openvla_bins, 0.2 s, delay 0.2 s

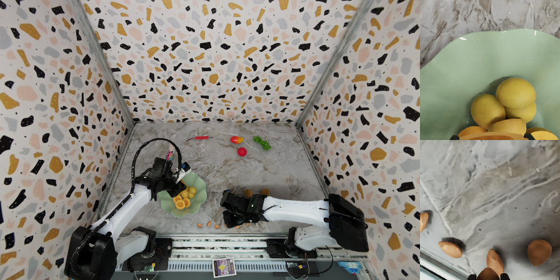R 81 362 786, -34 56 76, 90 -5 44, 16. L -136 210 832, 42 24 88, 66 58 -48, 44. Camera 876, 1 -65 -76

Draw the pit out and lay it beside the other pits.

128 128 129 128 128 129 40 128 128 129 128 128 128 162
